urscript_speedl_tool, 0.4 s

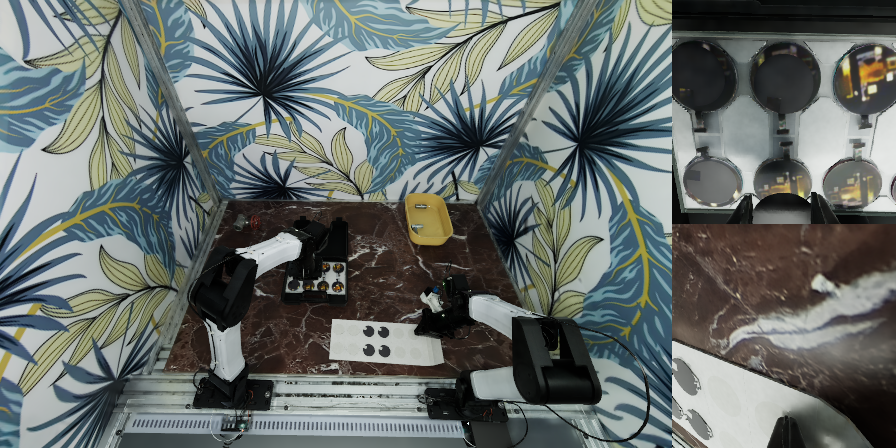R 256 856 320, -50 86 4, 86 50 -5, 0. L -89 818 487, 1 99 16, 100 -1 -3, 32. Camera 870, 0 75 66, 100 -1 0

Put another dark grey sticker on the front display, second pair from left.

speedl(in_tool([0.000, 0.000, 0.000, 0.00, 0.00, 0.00]), a=5) # right
rq_move(255) # right
speedl(in_tool([-0.003, 0.000, 0.018, 0.01, 0.00, 0.02]), a=5) # left
rq_move(180) # left
